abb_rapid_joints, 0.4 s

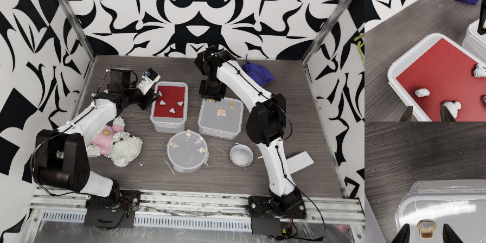R joints 32 137 133 -81 6 43, 416 -62 95, 11 -4 -99, -20 -98 2, 33. L joints -7 86 56 -13 26 28, 392 173 152, 57 -53 -63, -71 -70 -5, 29. Camera -99 29 843, 47 3 -88, 5 -100 -1
T_ROB_R: MoveAbsJ [32.2,137.2,132.6,-81.3,5.8,43.3], vmax, fine, tool0;
T_ROB_R: g_MoveTo 33.0;
T_ROB_L: MoveAbsJ [-7.1,86.2,56.4,-13.1,25.7,28.5], vmax, fine, tool0;
T_ROB_L: g_MoveTo 28.6;

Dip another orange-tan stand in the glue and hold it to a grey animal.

T_ROB_R: MoveAbsJ [32.2,137.2,132.6,-81.4,5.9,43.3], vmax, fine, tool0;
T_ROB_R: g_MoveTo 33.3;
T_ROB_L: MoveAbsJ [-6.2,88.4,56.4,-8.5,28.1,27.2], vmax, fine, tool0;
T_ROB_L: g_MoveTo 27.9;
